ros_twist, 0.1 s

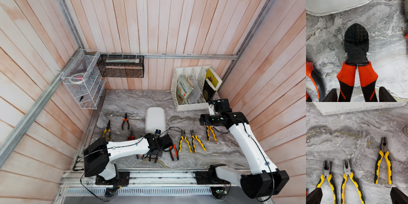R 284 -284 214, 49 0 -87, 0 -100 0, 85. L 148 47 75, 28 -7 -96, -24 -97 0, 50. Camera -121 73 892, 63 -1 -78, -1 -100 1

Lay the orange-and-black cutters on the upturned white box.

right_twist: {linear: {x: 0.000, y: 0.000, z: 0.000}, angular: {x: 0.00, y: 0.00, z: 0.00}}
right_gripper: {position: 0.086}
left_twist: {linear: {x: 0.145, y: -0.008, z: 0.115}, angular: {x: 0.08, y: 0.02, z: 0.17}}
left_gripper: {position: 0.009}
